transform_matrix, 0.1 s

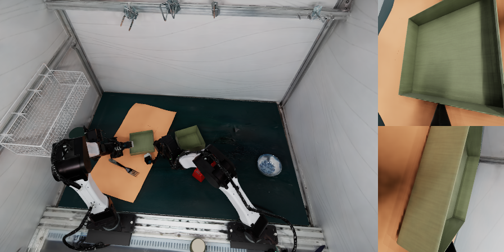R 401 172 27, 61 65 -46, 27 38 89, 0. L 373 326 26, 57 -51 -64, -81 -25 -52, 0. Camera -130 -40 977, 57 4 -82, 7 -100 0
right matrix: -0.748 0.271 0.605 0.401 0.661 0.377 0.648 0.172 -0.052 0.885 -0.462 0.027; gripper: 0.000
left matrix: -0.100 -0.814 0.571 0.373 -0.823 -0.255 -0.507 0.326 0.559 -0.521 -0.645 0.026; gripper: 0.000

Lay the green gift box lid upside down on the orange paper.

right matrix: -0.739 0.292 0.608 0.403 0.672 0.395 0.626 0.166 -0.057 0.871 -0.488 0.021
left matrix: -0.093 -0.807 0.583 0.376 -0.837 -0.254 -0.485 0.331 0.540 -0.533 -0.652 0.026
